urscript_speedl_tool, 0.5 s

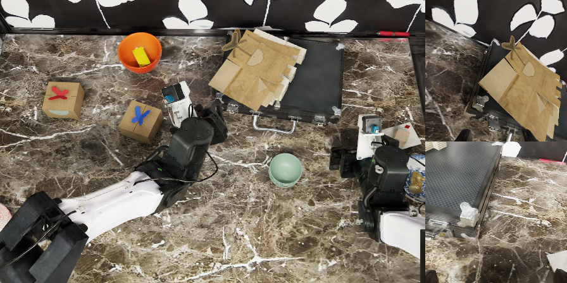R 306 868 385, 1 45 89, 100 -8 4, 93. L -24 789 426, 23 36 90, 85 -52 -1, 41. Camera 939, -2 92 40, 100 2 0

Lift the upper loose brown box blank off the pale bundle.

speedl(in_tool([0.000, 0.000, 0.000, 0.00, 0.00, 0.00]), a=5) # right
rq_move(0) # right
speedl(in_tool([-0.027, 0.044, 0.022, -0.09, -0.01, -0.12]), a=5) # left
rq_move(157) # left
